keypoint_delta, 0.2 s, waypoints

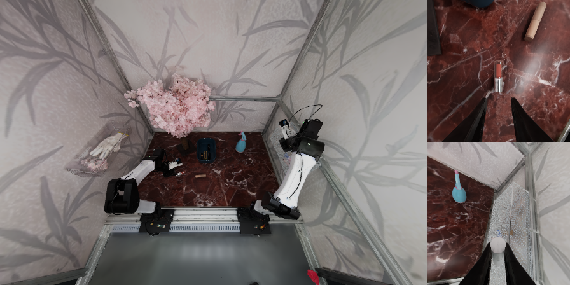R 405 485 421, 26 66 70, 86 -49 14, 21. L -276 823 396, 37 91 19, 45 0 -89, 40. Camera 899, 1 77 64, 100 -2 0

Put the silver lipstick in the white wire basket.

R515481493517475518503481510 L500500499499501503498501502
